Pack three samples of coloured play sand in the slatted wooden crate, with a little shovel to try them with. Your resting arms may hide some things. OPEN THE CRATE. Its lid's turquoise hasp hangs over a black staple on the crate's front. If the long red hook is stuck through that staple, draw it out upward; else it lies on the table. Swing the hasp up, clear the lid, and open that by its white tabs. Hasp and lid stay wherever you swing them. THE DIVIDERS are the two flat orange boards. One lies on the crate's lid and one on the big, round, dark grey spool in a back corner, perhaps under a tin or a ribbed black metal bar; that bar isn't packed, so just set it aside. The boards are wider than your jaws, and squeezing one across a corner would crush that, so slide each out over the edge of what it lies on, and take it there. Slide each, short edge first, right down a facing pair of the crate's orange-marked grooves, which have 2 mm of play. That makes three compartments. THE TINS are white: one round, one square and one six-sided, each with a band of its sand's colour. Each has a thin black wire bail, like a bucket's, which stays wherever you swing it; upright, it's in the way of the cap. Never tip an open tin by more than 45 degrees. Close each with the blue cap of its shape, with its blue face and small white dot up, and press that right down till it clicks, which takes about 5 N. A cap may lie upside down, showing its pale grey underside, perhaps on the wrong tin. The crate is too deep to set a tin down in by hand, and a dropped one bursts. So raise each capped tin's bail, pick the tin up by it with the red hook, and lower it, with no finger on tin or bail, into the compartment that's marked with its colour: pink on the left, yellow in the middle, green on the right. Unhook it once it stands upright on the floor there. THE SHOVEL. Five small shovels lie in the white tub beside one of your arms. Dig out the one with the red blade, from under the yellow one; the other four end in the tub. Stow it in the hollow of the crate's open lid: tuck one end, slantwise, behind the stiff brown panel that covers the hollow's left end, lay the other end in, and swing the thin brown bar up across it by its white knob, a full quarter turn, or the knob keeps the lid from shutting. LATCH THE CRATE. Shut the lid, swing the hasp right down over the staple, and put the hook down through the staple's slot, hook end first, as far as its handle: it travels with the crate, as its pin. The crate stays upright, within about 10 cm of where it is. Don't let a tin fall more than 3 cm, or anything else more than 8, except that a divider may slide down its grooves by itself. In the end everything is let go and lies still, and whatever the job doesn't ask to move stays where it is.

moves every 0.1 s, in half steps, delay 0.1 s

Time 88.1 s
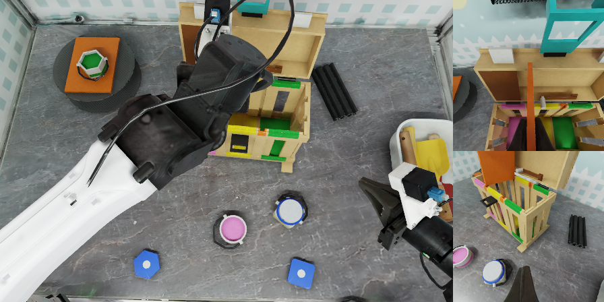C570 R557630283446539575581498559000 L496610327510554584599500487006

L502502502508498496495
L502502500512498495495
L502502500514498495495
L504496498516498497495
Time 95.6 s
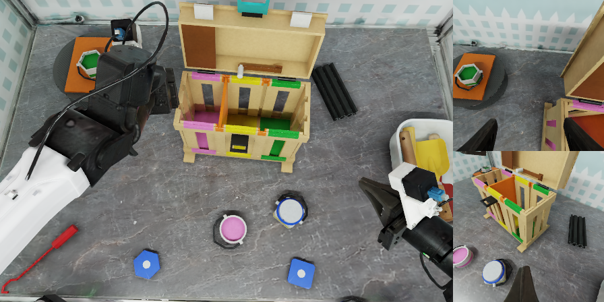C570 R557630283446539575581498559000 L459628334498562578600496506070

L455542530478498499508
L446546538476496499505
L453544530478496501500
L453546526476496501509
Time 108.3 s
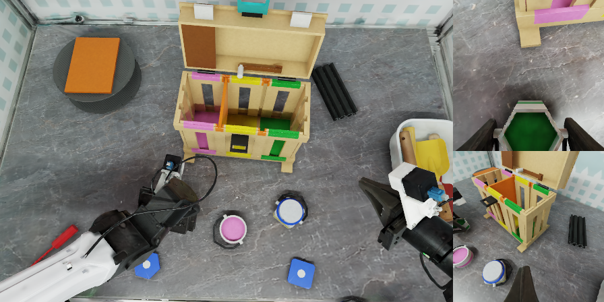C570 R557630283446539575581498559000 L470676285512587548597499477071

L496504496
L496504496
L496504496
L496504496
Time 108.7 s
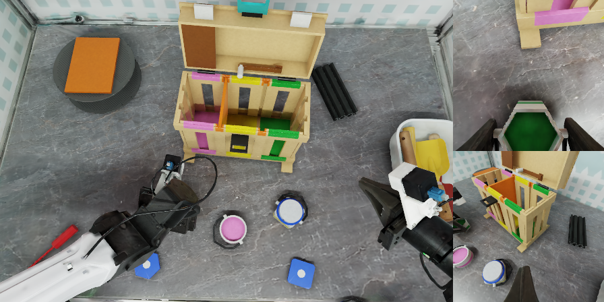C570 R557630283446539575581498559000 L470676285512586549598499478071

L494504496
L494504496500498500518
L496504494500498500518
L496502496500498500512
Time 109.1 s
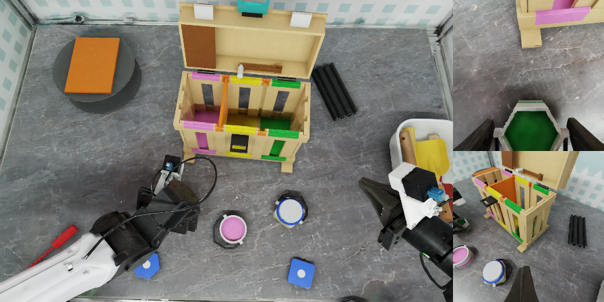C570 R557630283446539575581498559000 L469677284511587549598500479088

L502494502
L502492504
L502494504
L502494504
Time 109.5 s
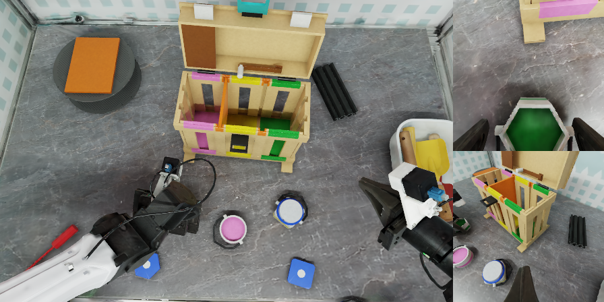C570 R557630283446539575581498559000 L469677284510587549598500479088

L502494502
L502494502
L502494502
L502494504
L502494504
L502494502
L502494502
L502494502
L502496502
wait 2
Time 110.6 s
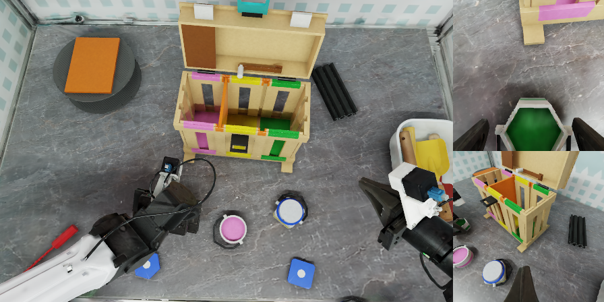C570 R557630283446539575581498559000 L469676284511586549598500479088

L493474488496502504500
L485450475494502508500
L476426507498498506491
L466422542502492506491
L457444564502488510487
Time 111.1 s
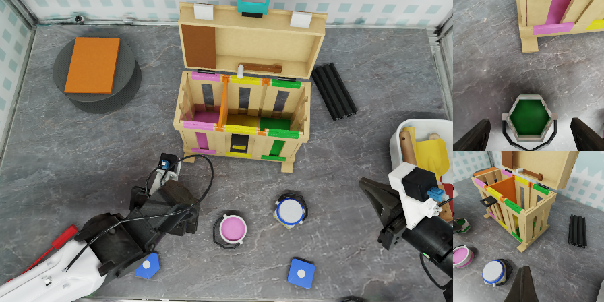C570 R557630283446539575581498559000 L469664287512584552598498480080

L453464568501490512492
L459478564499494512500
L470496541497498512500
L472500545496498510486
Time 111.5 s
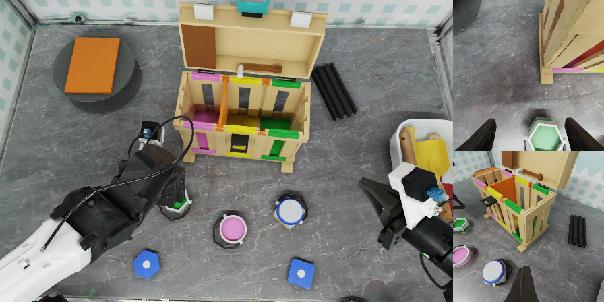C570 R557630283446539575581498559000 L463656299506582557599501488069

L468502555498496510486
L463498576500492508493
L474500555500494506500
L479500557502496506486
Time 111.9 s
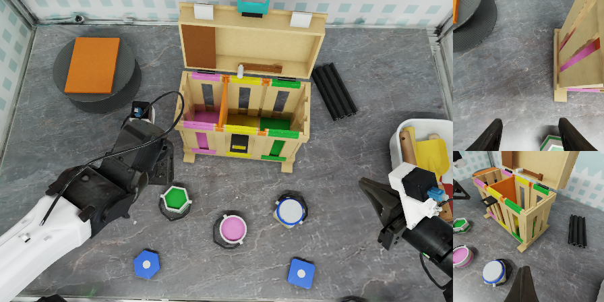C570 R557630283446539575581498559000 L458655308500582557600503494056

L475498565502494506486
L466496584504490506493
L460494592506488506486
L462494590506490506486
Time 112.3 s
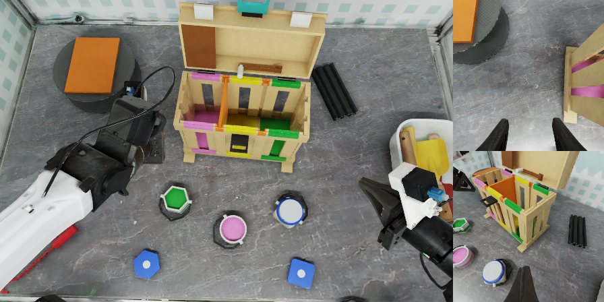C570 R557630283446539575581498559000 L454653318496581559600505500039

L464496588506490506492
L464496588504490506486
L462498588504490506486
L462498588504490506493
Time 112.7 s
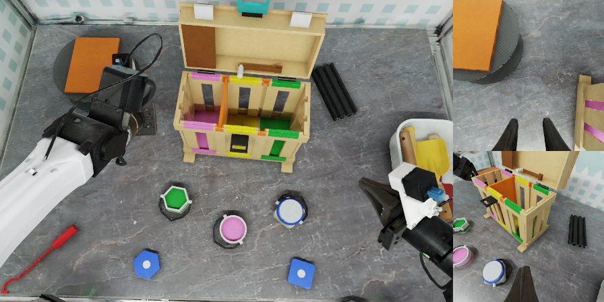C570 R557630283446539575581498559000 L449650331491578562600506507019

L460500586504490508495
L458502586504488508495
L458502584502488508500
L456508584502488508500
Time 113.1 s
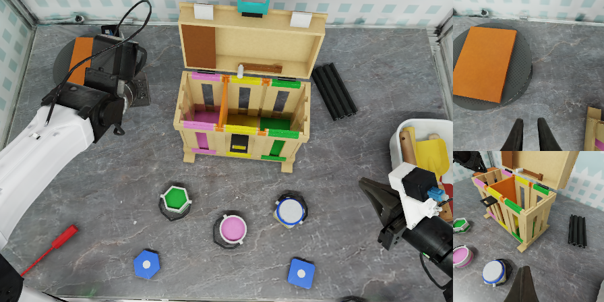C570 R557630283446539575581498559000 L444647346485575565599507515014

L456516582500488508500
L455524578500488508500
L457536574498490506486
L461542566498490506486
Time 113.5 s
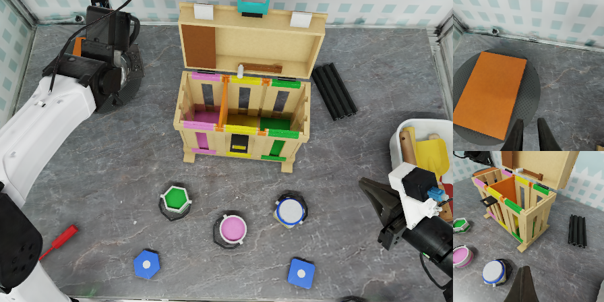C570 R557630283446539575581498559000 L439647361479571567597507523002

L464544556496492506500
L470542547496494506500
L476538537496494504500
L479542523496496504500
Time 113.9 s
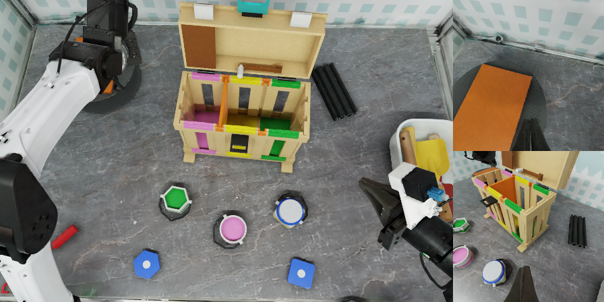C570 R557630283446539575581498559000 L436649368476570567596508526000

L483546513494498504500
L484550509494498502500
L484552511
L484554511
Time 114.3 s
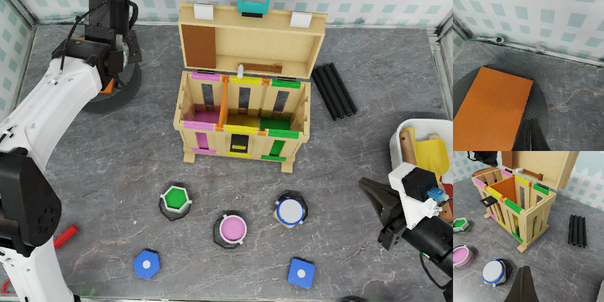C570 R557630283446539575581498559000 L435651368475570567596509527000

L484556511
L484556509
L486554507494500502500
L486550503494500502500
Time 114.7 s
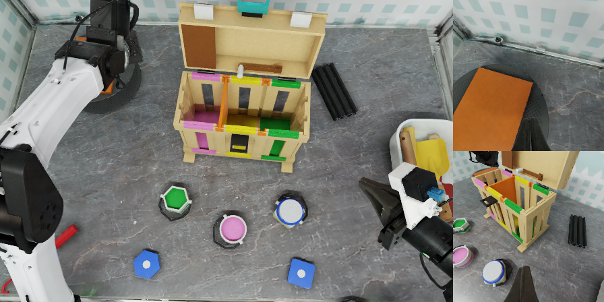C570 R557630283446539575581498559000 L435652370475569568596508527000

L486548503494500502500
L486546501492500502500
L486544501492500502500
L486544501492500502500
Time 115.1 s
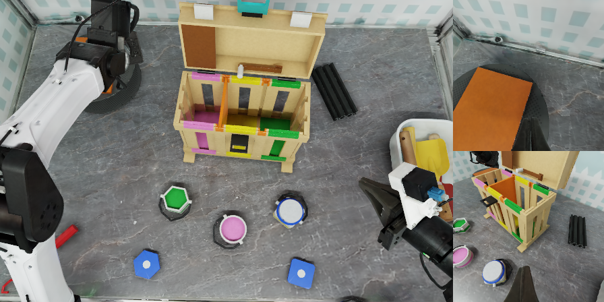C570 R557630283446539575581498559000 L435653370475569568596508528000

L488540501492500502500
L494528498
L502512500
hold
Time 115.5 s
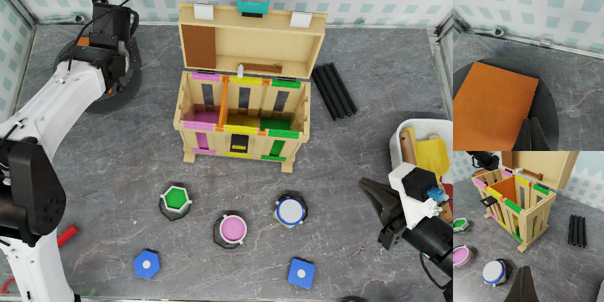C570 R557630283446539575581498559000 L433659370473571565595511528000

L504496502
L504496500
L504496500
L504496500
L504496500
L502496500
L502496500
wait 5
L502502502502500500500
L504508502
L504514502
L502518500502500500500
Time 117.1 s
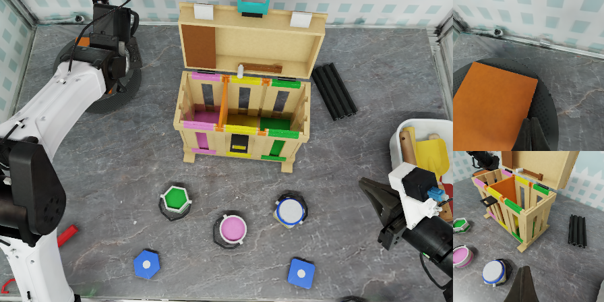C570 R557630283446539575581498559000 L433659370474571565596510528000

L500518500
L500520498
L502518498
L502518498500500500500
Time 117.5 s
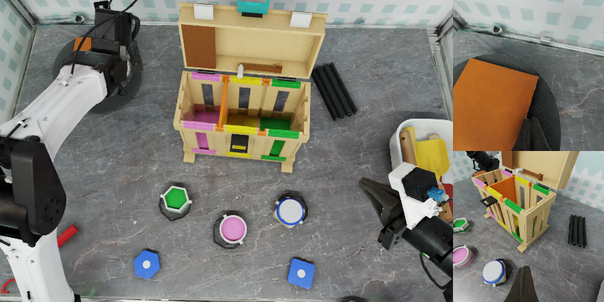C570 R557630283446539575581498559000 L433662369474571565596510528000

L502512498
L502506500
L502506500
L502508500
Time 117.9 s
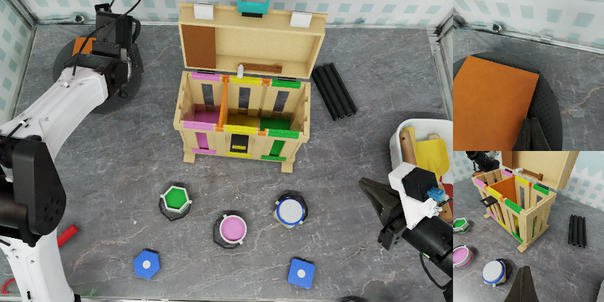C570 R557630283446539575581498559000 L433663369474571565596510528000

L502508500
L502506500
L502506498
L500506498
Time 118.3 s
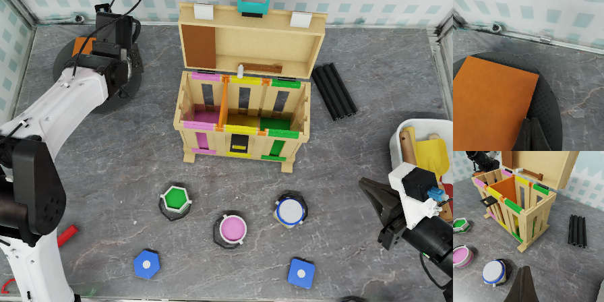C570 R557630283446539575581498559000 L433663369474571566596510528000

L502506498
hold
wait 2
L496502498500502500514
L490502498500502500510
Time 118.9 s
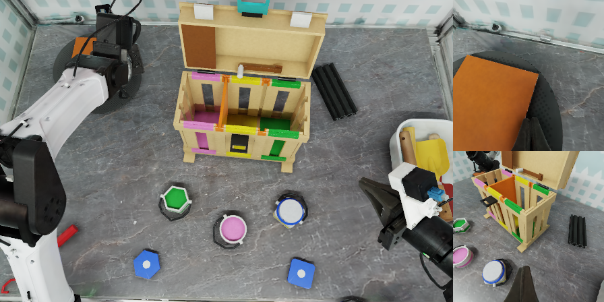C570 R557630283446539575581498559000 L433663369474570566596510528007

L486500497500502500518
L482502491496502500509
L481502487496502498516
L479502485494502494511
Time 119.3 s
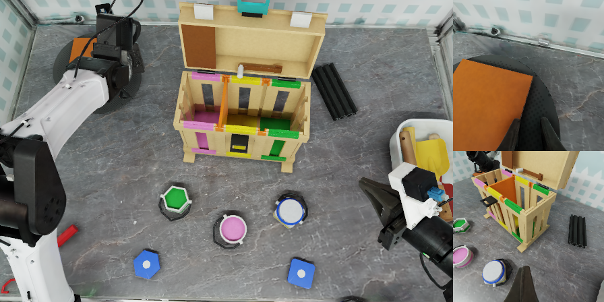C570 R557630283446539575581498559000 L433663370474568568596509527025

L473502481494502494516
L471504479494502494511
L471504479494502494516
L471504479492502496511
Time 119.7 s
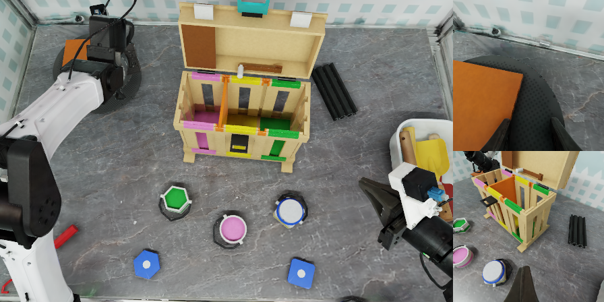C570 R557630283446539575581498559000 L431663370477568570596504527048

L471504479492500496516
L471504477492500498511
L469502477492500498516
L469504477492500500511
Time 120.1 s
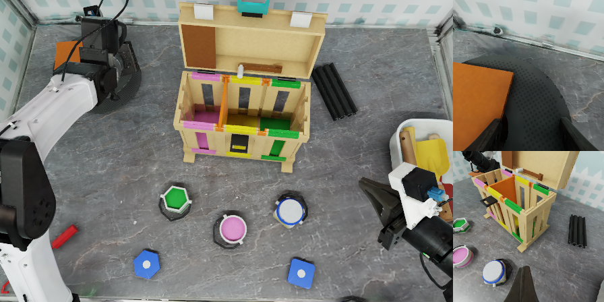C570 R557630283446539575581498559000 L429663370479568570596502527066

L467504475490500500516
L467504475490500500511
L471504475490500500506
L477504477490500502500
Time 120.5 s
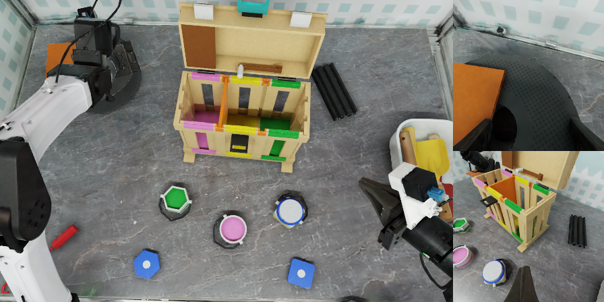C570 R557630283446539575581498559000 L427663369480568570596501527082

L477488473486500505500
L477474471484500505500
L477452475486500505500
L479430485492500502500
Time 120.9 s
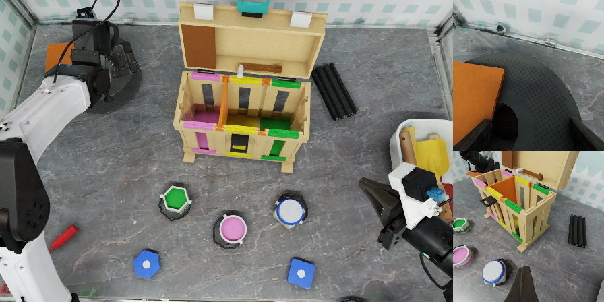C570 R557630283446539575581498559000 L426663368480571568596502526082

L480432491
L482434495
L484440497
L486442499506498502500
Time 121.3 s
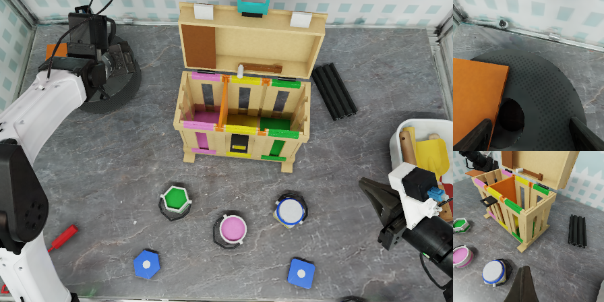C570 R557630283446539575581498559000 L426662366479574564596504526082

L488440503508498500500
L488440505510498500500
L488442507510498500500
L490458504508500500500
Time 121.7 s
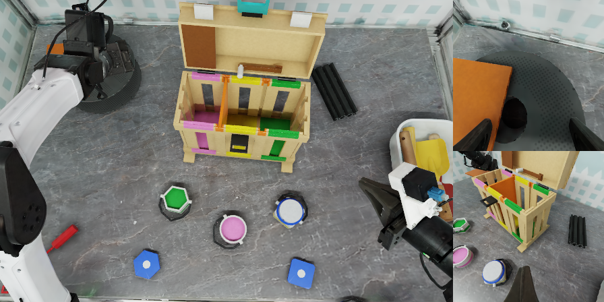C570 R557630283446539575581498559000 L424655367479572567596503527082

L496484502
L500508498
L502516498
L502516498
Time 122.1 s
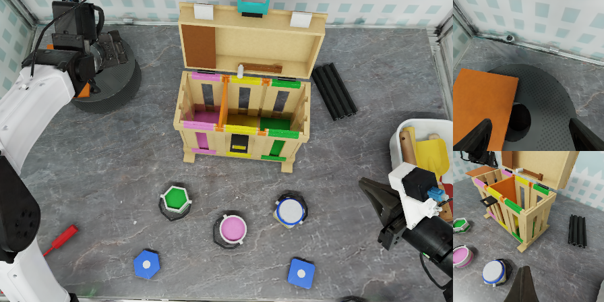C570 R557630283446539575581498559000 L424652367479570568596503527082

L502516498
L502514500
L502514500
L502514498
L500514498
L500514500
L500514498
L500514498
L500512498
L500512500
L500510500
L500508500
hold
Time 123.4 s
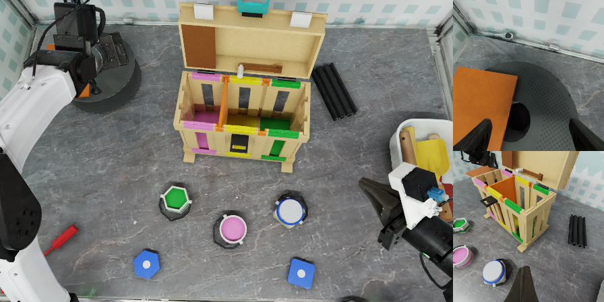C570 R557630283446539575581498559000 L424654367479571567596503526082

hold
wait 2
L498480498508496492500
L496460498517492483500
L490452490527488471494
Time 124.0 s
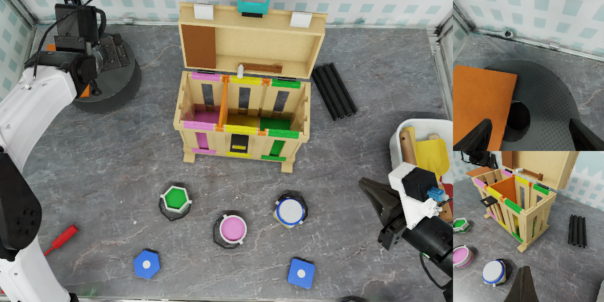C570 R557630283446539575581498559000 L424656366480572566596502527082

L481432487538482462494
L475414487546478458492
L476402493552476456495
L478406493552478456493
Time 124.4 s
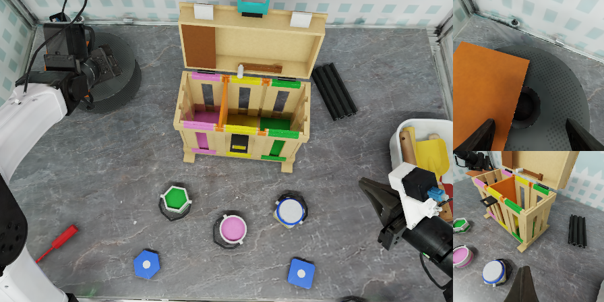C570 R557630283446539575581498559000 L420657360485569571592484536072

L480414491550478456495
L479420489548478456493
L477418489548478456495
L477416487550478456493
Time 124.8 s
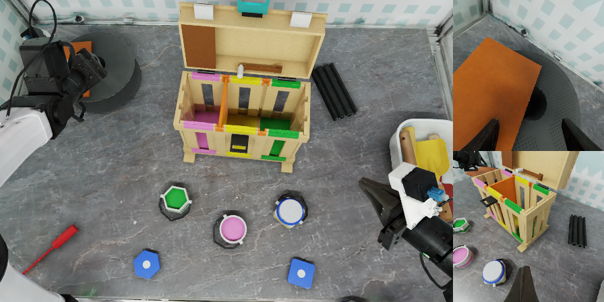C570 R557630283446539575581498559000 L416655355488561579582461543064

L475416485550478456495
L475414485550478456493
L477414485550480458495
L475414485550480458494
